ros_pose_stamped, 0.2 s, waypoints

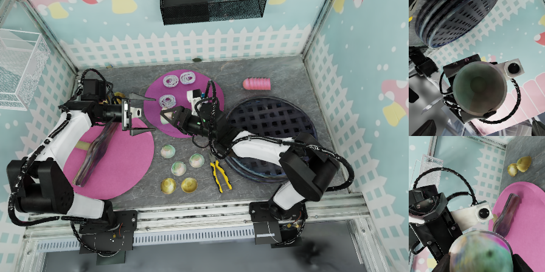R 293 61 224, 46 87 -15, 17 -26 -95, 57. L 288 111 248, 2 -98 -20, 80 -11 59, 90. Camera -139 -50 899, 46 -1 -89, -6 -100 -2
right_pose: {position: {x: 0.2933, y: 0.0613, z: 0.2236}, orientation: {x: -0.755, y: 0.079, z: -0.243, w: 0.604}}
right_gripper: {position: 0.0570}
left_pose: {position: {x: 0.2876, y: 0.1109, z: 0.2480}, orientation: {x: 0.692, y: 0.350, z: -0.275, w: 0.568}}
left_gripper: {position: 0.0895}

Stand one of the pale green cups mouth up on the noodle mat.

right_pose: {position: {x: 0.2933, y: 0.0613, z: 0.2236}, orientation: {x: -0.755, y: 0.079, z: -0.243, w: 0.603}}
right_gripper: {position: 0.0450}
left_pose: {position: {x: 0.2968, y: 0.0885, z: 0.2430}, orientation: {x: 0.694, y: 0.353, z: -0.256, w: 0.573}}
left_gripper: {position: 0.0907}
